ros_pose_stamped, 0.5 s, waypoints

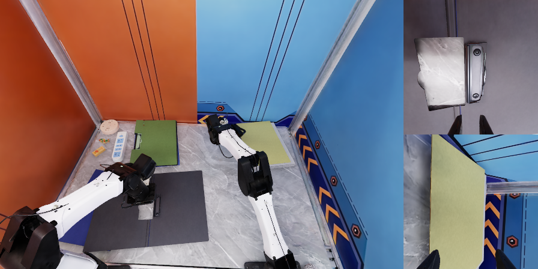R 568 -260 107, 48 -75 -45, 9 -47 88, 53. L 242 156 85, 6 -13 -99, 7 -99 13, 17. Camera -56 -40 835, 65 -2 -76, -2 -100 1
right_pose: {position: {x: 0.5677, y: -0.2595, z: 0.1073}, orientation: {x: 0.836, y: 0.163, z: 0.191, w: 0.488}}
right_gripper: {position: 0.0525}
left_pose: {position: {x: 0.2420, y: 0.1561, z: 0.0847}, orientation: {x: 0.997, y: 0.036, z: 0.028, w: 0.065}}
left_gripper: {position: 0.0168}

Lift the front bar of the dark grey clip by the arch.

right_pose: {position: {x: 0.5693, y: -0.2578, z: 0.1123}, orientation: {x: 0.833, y: 0.161, z: 0.196, w: 0.492}}
right_gripper: {position: 0.0520}
left_pose: {position: {x: 0.2513, y: 0.1361, z: 0.0777}, orientation: {x: 0.999, y: 0.043, z: 0.012, w: 0.016}}
left_gripper: {position: 0.0163}
